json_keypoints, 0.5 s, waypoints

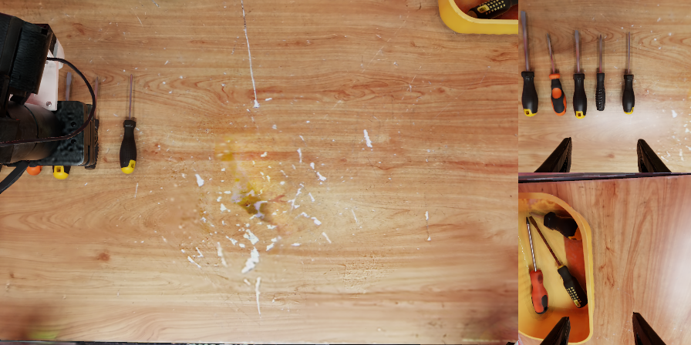R 469 -391 124, 17 -8 -98, -99 0 -17, 55. L 308 241 137, 21 0 -98, 0 -100 0, 59. Camera 159 4 757, 17 0 -99, 1 -100 0
{"right": {"points": [448.9, -381.9, 242.4, 506.3, -391.2, 130.8, 432.0, -391.5, 118.1]}, "left": {"points": [283.4, 241.2, 254.2, 308.5, 201.7, 136.9, 308.5, 280.7, 136.9]}}

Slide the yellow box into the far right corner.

{"right": {"points": [425.4, -378.4, 255.7, 483.4, -387.8, 143.6, 404.0, -388.1, 131.4]}, "left": {"points": [283.3, 241.1, 254.4, 308.3, 201.3, 137.0, 308.2, 281.0, 137.0]}}
